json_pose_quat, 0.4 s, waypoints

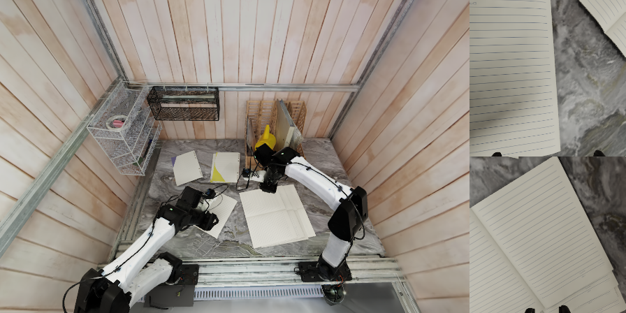R 298 -78 162, 11 11 -99, 95 -31 7, 17. L 188 156 104, 25 -46 -85, -53 -80 28, 56. Camera -113 68 884, 63 -2 -77, -2 -100 1
{"right": {"position": [0.298, -0.078, 0.162], "rotation": [0.014, -0.806, -0.587, -0.077], "gripper": 0.017}, "left": {"position": [0.188, 0.156, 0.104], "rotation": [0.198, 0.930, -0.246, 0.187], "gripper": 0.056}}

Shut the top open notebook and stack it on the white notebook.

{"right": {"position": [0.342, -0.051, 0.091], "rotation": [0.031, -0.636, -0.770, 0.040], "gripper": 0.016}, "left": {"position": [0.183, 0.060, 0.136], "rotation": [0.006, 0.831, -0.475, 0.291], "gripper": 0.057}}
